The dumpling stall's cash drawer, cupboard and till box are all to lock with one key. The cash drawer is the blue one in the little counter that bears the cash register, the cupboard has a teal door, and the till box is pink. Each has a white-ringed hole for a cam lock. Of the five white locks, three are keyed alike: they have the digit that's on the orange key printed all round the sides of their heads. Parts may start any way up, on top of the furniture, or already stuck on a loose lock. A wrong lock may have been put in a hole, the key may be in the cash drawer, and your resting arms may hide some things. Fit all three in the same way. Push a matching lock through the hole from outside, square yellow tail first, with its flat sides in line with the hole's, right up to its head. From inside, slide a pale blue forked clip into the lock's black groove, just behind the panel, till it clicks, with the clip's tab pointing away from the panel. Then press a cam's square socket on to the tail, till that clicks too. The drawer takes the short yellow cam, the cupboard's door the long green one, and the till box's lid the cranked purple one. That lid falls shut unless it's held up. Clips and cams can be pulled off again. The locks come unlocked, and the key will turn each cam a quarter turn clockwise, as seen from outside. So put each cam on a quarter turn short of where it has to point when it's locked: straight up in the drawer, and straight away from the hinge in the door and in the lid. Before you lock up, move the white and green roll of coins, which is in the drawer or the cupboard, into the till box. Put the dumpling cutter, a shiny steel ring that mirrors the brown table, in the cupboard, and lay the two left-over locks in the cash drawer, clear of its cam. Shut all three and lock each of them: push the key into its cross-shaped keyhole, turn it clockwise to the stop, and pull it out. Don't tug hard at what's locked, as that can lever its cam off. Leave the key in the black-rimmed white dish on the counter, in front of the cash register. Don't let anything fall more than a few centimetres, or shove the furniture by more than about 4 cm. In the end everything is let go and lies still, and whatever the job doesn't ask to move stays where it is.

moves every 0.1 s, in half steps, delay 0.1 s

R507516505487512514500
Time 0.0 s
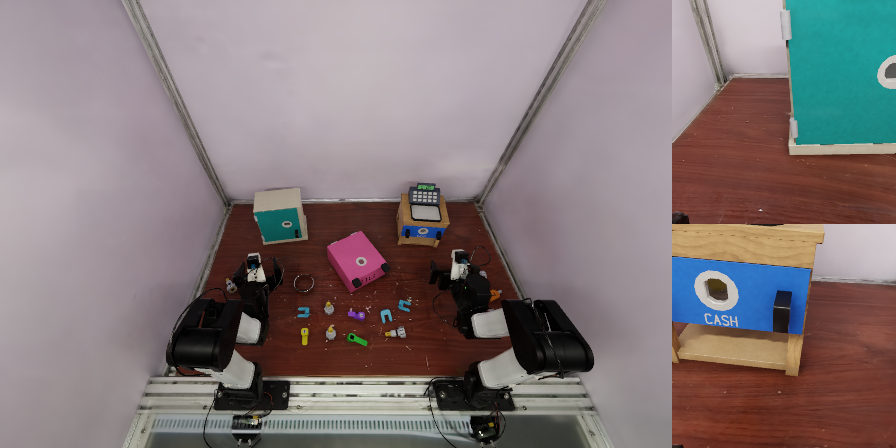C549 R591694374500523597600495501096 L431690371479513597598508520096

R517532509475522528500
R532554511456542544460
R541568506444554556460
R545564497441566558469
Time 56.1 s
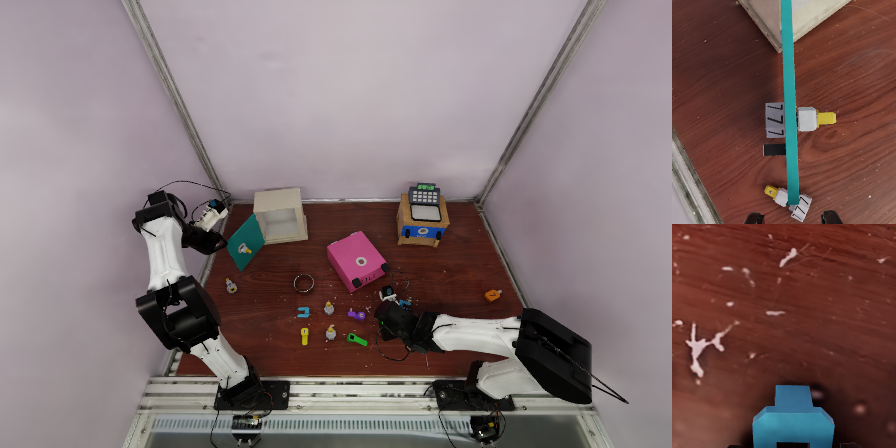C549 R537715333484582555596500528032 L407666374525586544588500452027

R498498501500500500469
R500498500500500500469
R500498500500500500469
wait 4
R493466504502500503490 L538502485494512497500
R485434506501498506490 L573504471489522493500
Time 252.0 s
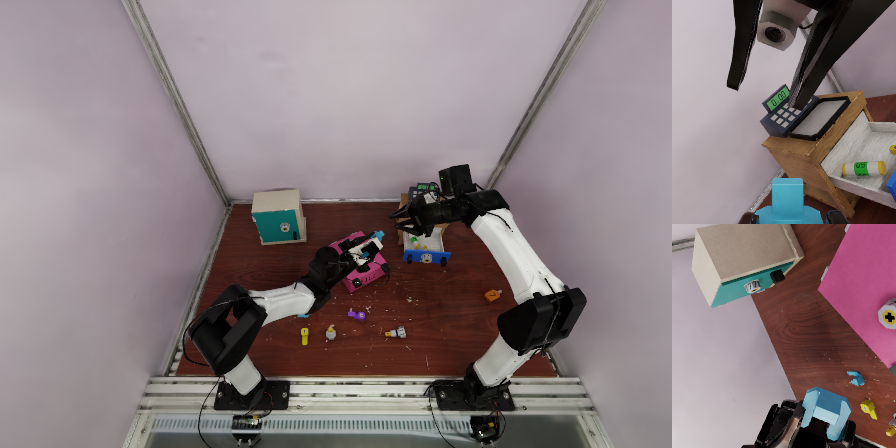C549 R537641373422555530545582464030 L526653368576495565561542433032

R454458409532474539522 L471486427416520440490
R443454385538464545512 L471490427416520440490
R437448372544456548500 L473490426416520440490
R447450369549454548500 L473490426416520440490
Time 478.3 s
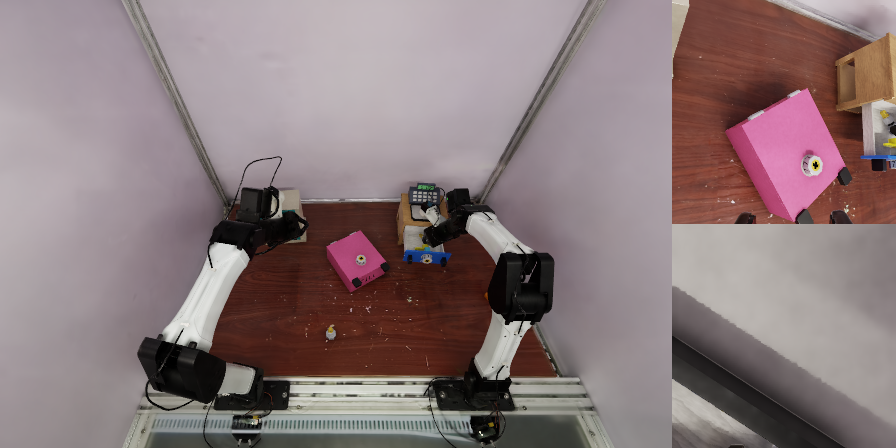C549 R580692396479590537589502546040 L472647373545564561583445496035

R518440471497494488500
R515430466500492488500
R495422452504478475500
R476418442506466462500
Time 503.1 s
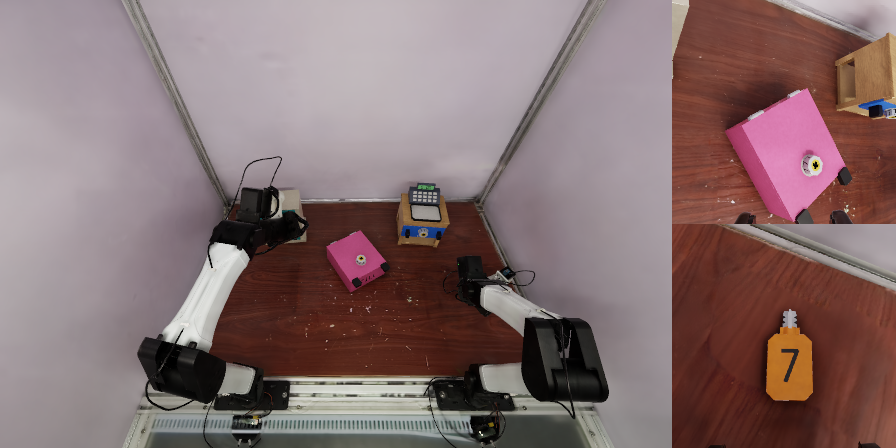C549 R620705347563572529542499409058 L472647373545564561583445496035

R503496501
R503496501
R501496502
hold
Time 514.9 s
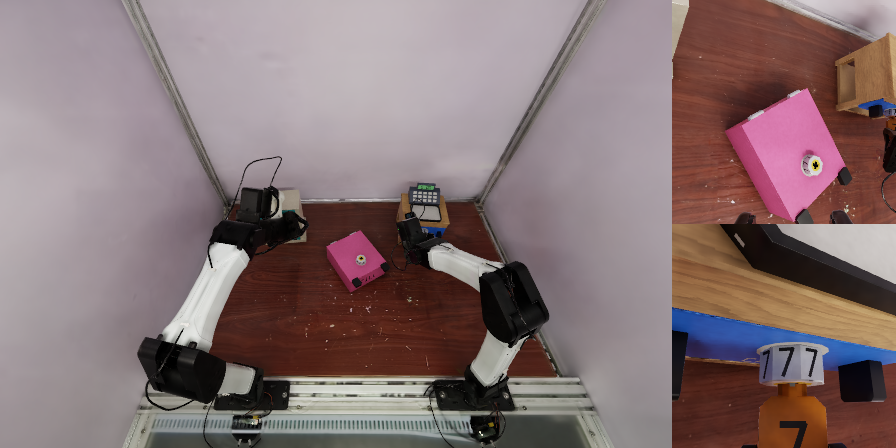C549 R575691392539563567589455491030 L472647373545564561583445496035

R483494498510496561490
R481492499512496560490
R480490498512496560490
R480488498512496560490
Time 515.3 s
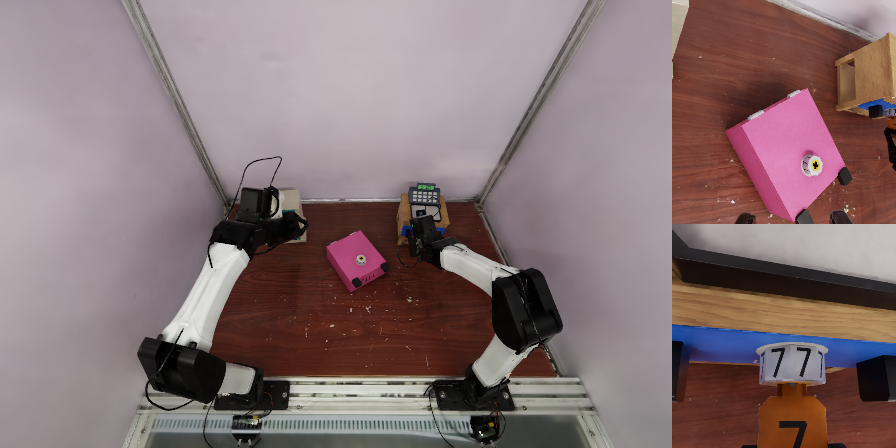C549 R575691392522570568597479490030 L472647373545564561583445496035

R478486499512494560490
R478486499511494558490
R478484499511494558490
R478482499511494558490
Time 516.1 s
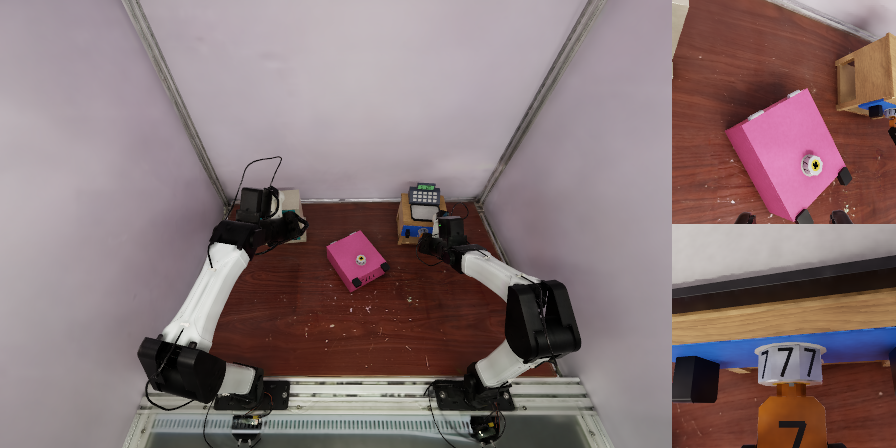C549 R575691392486568572595531490030 L472647373545564561583445496035

R478496499508494558490
R480494498508494558490
R480492498510494557490
R480490498510494557490
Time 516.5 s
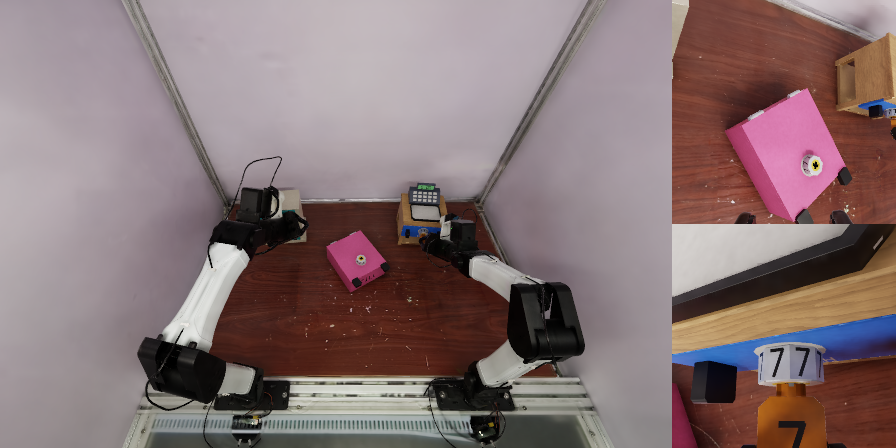C549 R575691392469560574584554491030 L472647373545564561583445496035

R483488498510494557490
R485486497510494557490
R485488495510494552490
R487490494509494551490
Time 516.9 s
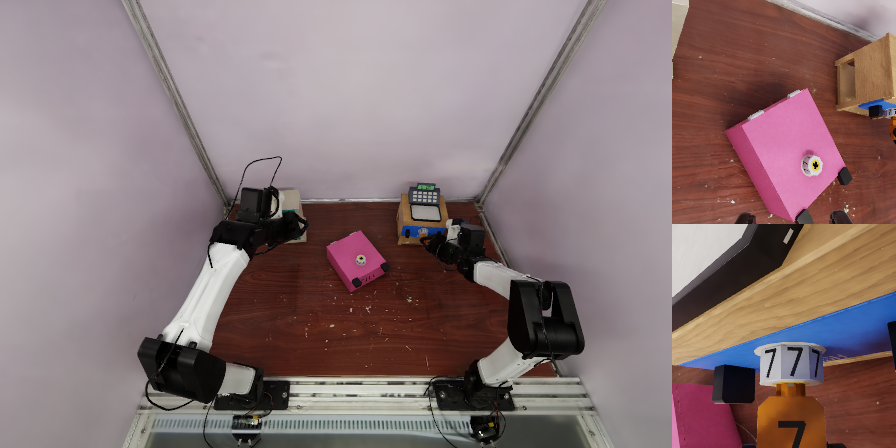C549 R575690392457550575570571492030 L472647373545564561583445496035

R491494492507494540490
R493498492504496530490
R492502491501496522490
R494508490501498518490
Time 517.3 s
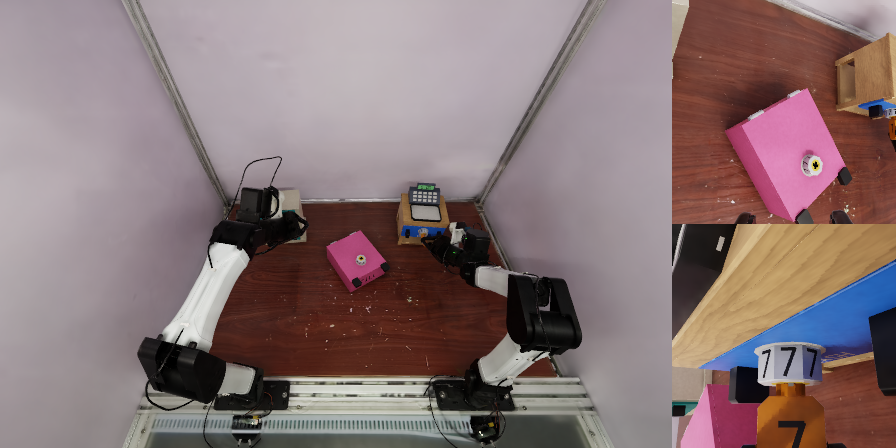C549 R575690392448540576556583494030 L472647373545564561583445496035

R494506490499498514490
R500500500500500500490
R500500500500500500490
hold
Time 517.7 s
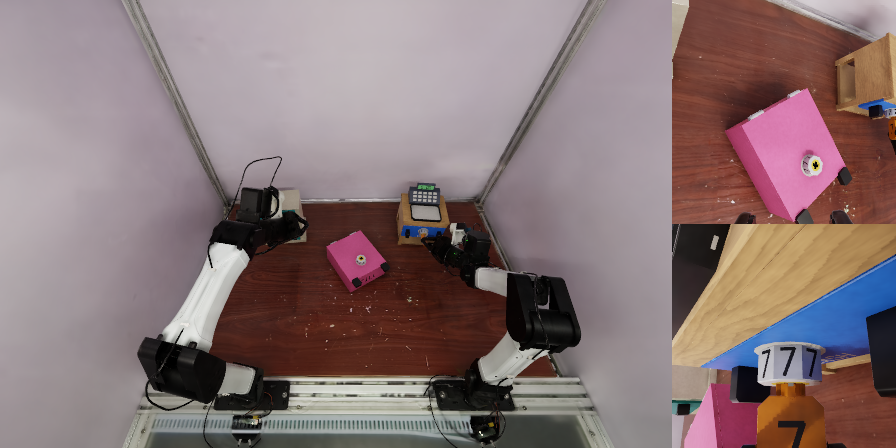C549 R575691392448538576556583496030 L472647373545564561583445496035

hold
R495498496499500510490
R491498492497500518490
R489498493498500520490
R492502491497500523490
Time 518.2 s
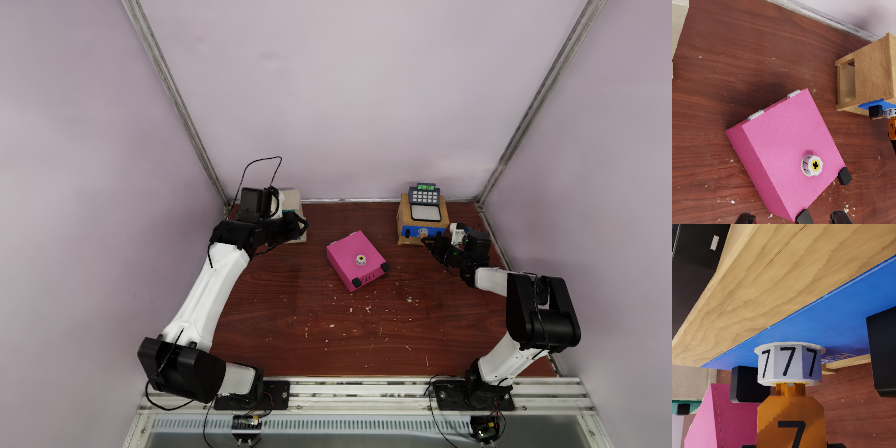C549 R575691392448538576555583496030 L472647373545564561583445496035

R500500500500500500490
hold
hold
R499498498
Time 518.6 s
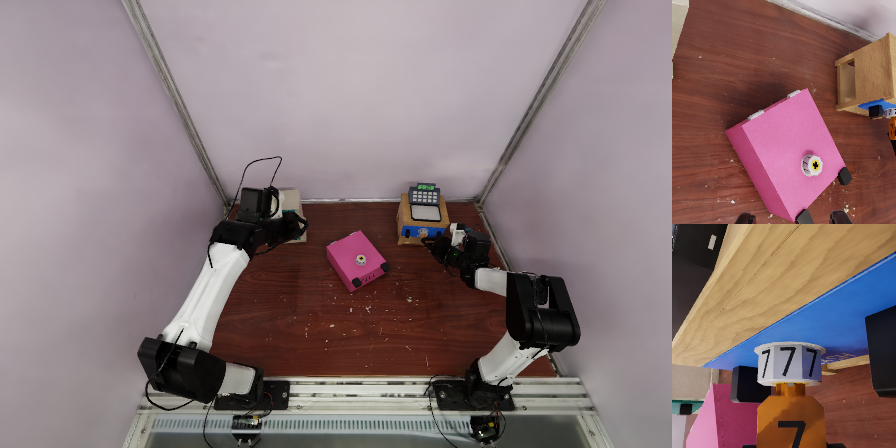C549 R575691392447537576555584497029 L472647373545564561583445496035

R500498496
R499496494
R499496494
R493494492497502490490
R489492490494502478490
R487482494496502477490
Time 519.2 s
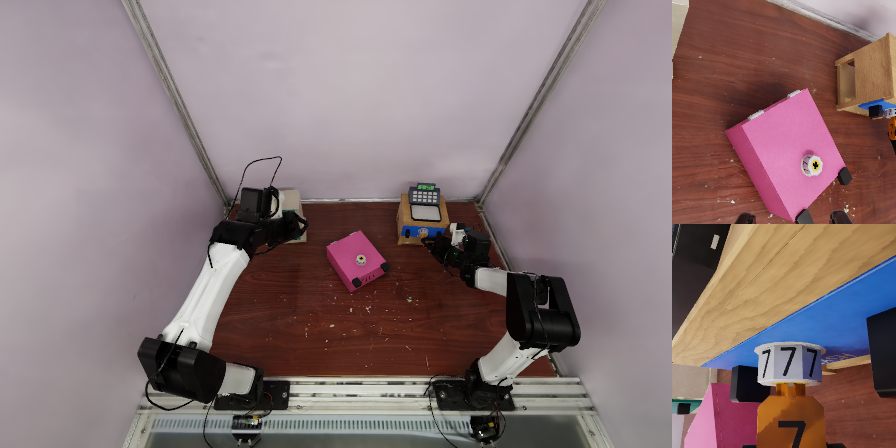C549 R575691392449540576557582495029 L472647373545564561583445496035

R488474495500500479490
R491476496504498486490
R491478496507498492490
R491490480505496493490
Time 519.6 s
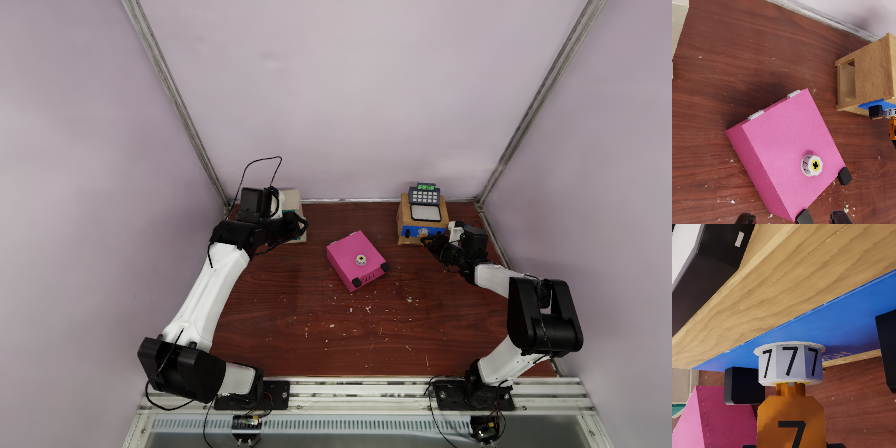C549 R575690392453546575562578491029 L472647373545564561583445496035

R490500467502496492490
R488506459499496491490
R487506454499496491490
R488504456499496491490
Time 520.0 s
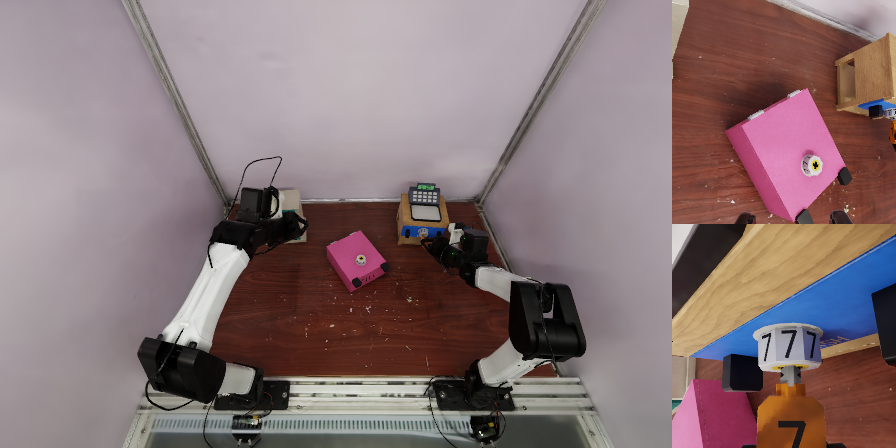C549 R574691389454547575563577491029 L472647373545564561583445496035

R491504464500496493490
R488498468503496494490
R487494470506494494490
R487492470506494494490
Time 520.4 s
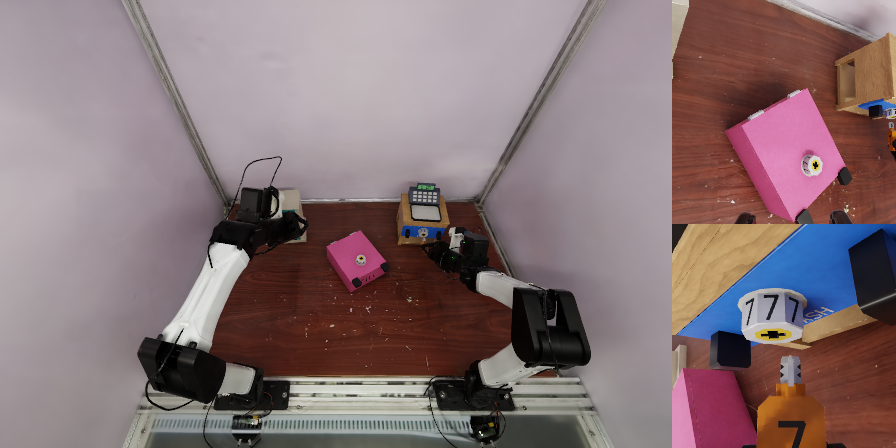C549 R574692385455550574565575489029 L472647373545564561583445496035

R492486482507494496490
R494484494506494499490
R497484499507494500490
R498482501507494500490
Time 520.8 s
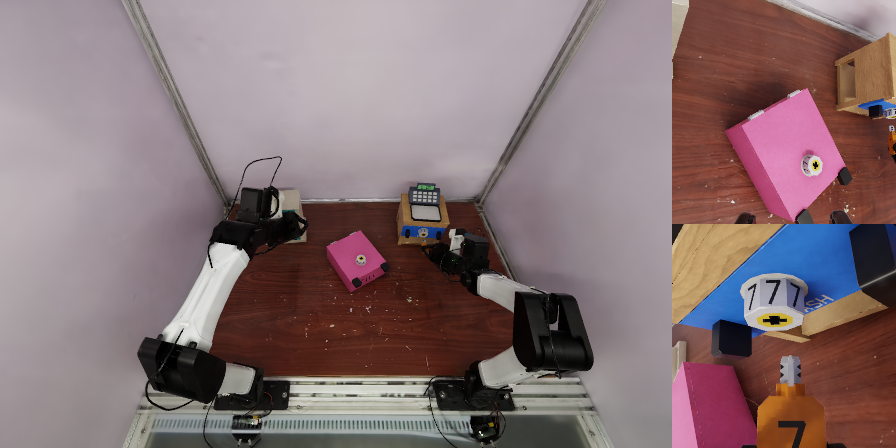C549 R574692384455550574565575489030 L472647373545564561583445496035

R494482501507492500490
R494482501507494500490
R493484500507494500490
R492488498506494499490
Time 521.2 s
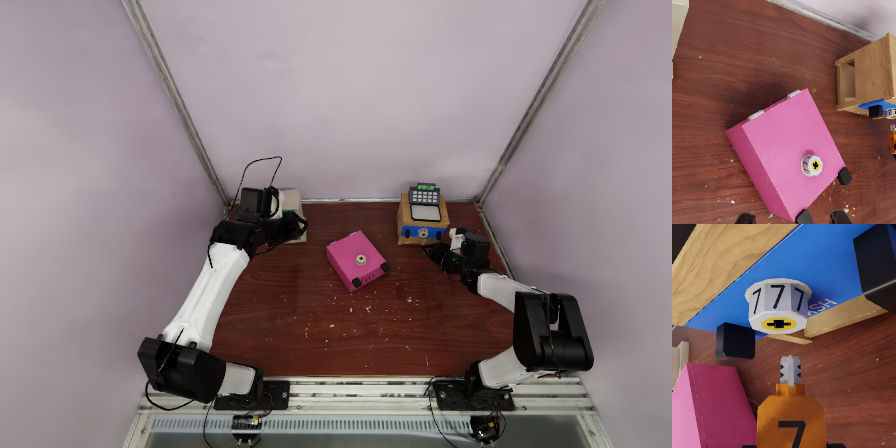C549 R575691384455549575565575490030 L472647373545564561583445496035

R493488500506494499490
R493488500506494499490
R495488499506496499490
R496490500
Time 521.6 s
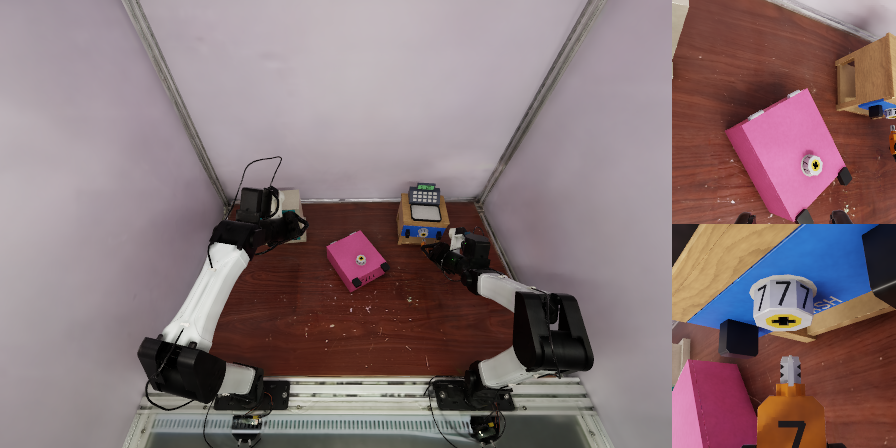C549 R574691384454549574565575491030 L472647373545564561583445496035

R498490501
R498490501
R500492500
R500494500
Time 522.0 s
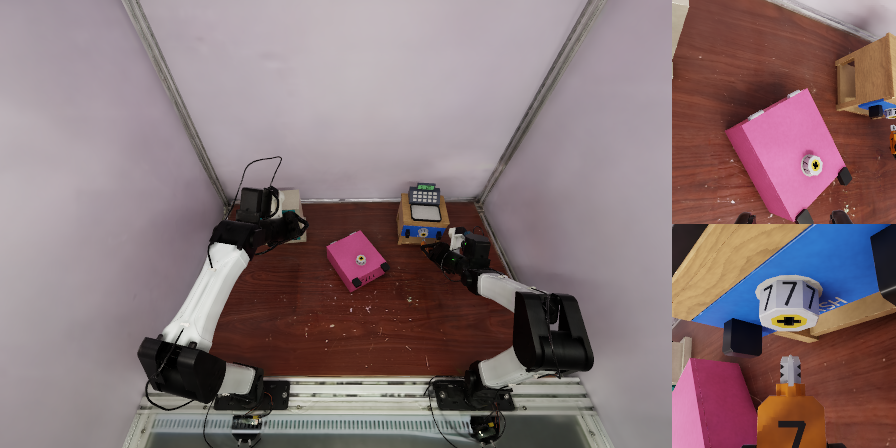C549 R574690384453548575565575493030 L472647373545564561583445496035

hold
hold
R501504497
R501504497
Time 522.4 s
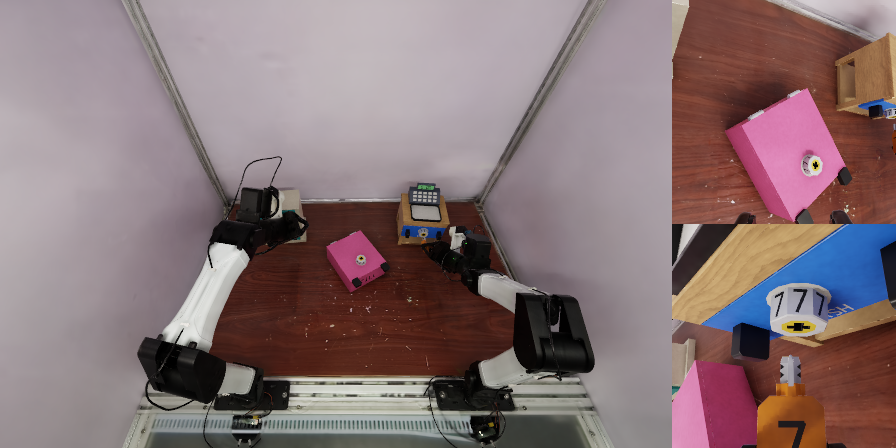C549 R574689385453547575565575494030 L472647373545564561583445496035

R501504497
R501504497
R501504497
R501506497
R501504497
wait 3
R478502490489502497490
R456502477483504494490
R424512465473500486490
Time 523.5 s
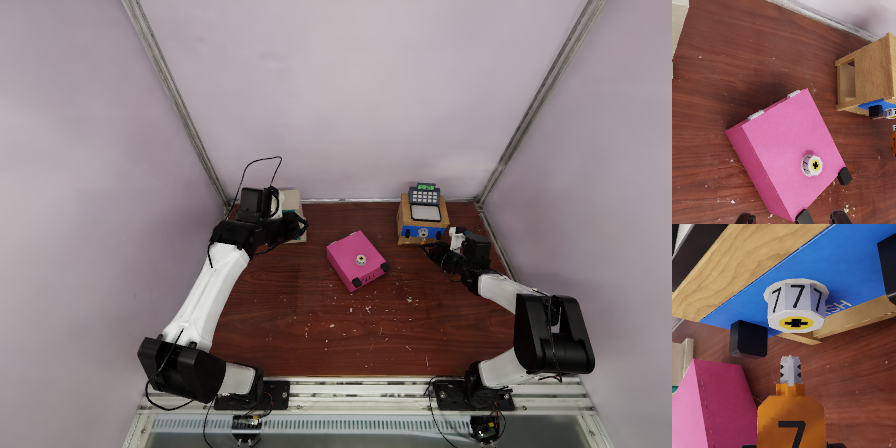C549 R571690383454549574567574493030 L472647373545564561583445496035

R407520459466498478490
R396512461468494470490
R392498458475492466490
R390486458484490461490
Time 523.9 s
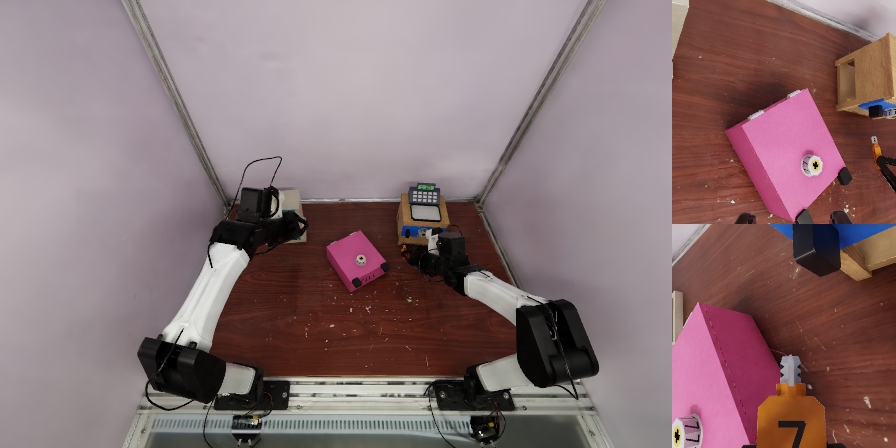C549 R553690377452560564574567492030 L472647373545564561583445496035

R391482457492492458490
R393486456497492455490
R394496457499494454490
R395516459501496453490
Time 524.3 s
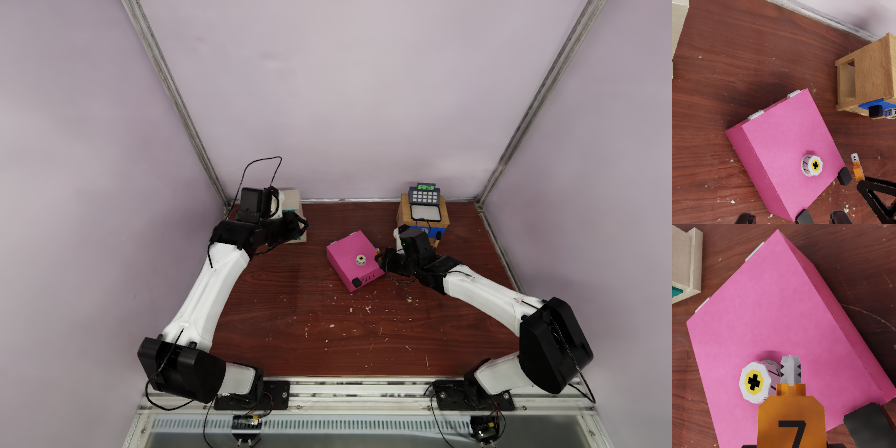C549 R527682367455568558586551507030 L472647373545564561583445496035

R395526459504498451490
R396540456509502451490
R400544459513504451490
R406556462522510450490
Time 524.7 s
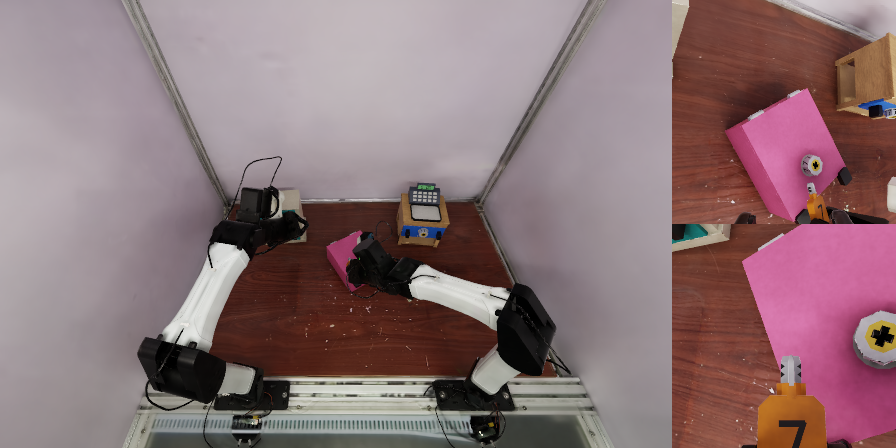C549 R504685358464574557593532518030 L472647373545564561583445496035

R413564465526514450490
R428570475529516455490
R440574484531516459490
R468586493522514474490
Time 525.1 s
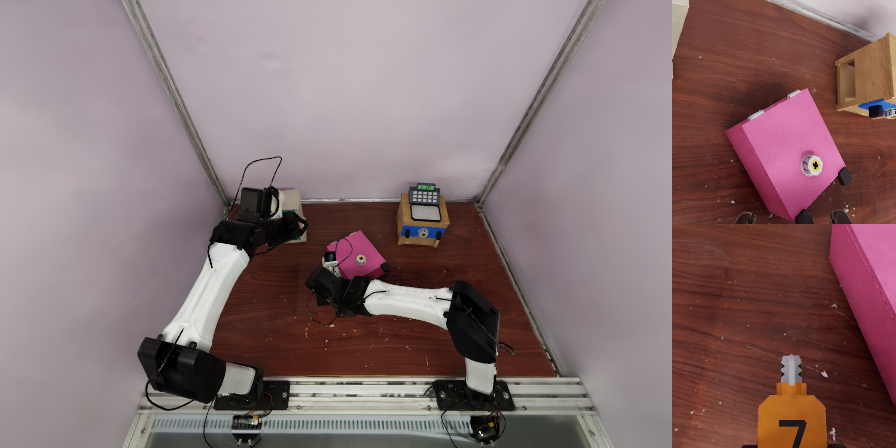C549 R486696350477573564597510522030 L472647373545564561583445496035

R485598497513508486490
R502590503508508493490
R507584508506508494490
R510572506505508493490
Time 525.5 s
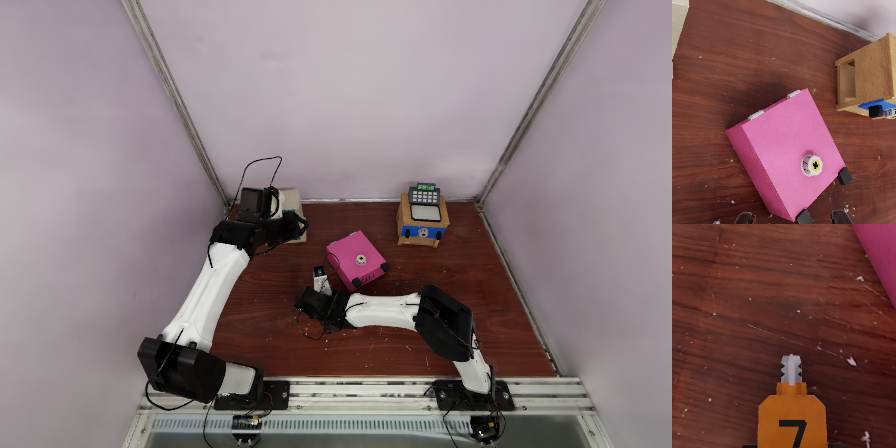C549 R484708348481572566597505522030 L472647373545564561583445496035

R514564504504508491490
R514544508501506490490
R511526515501506490490
R511520515501506490490
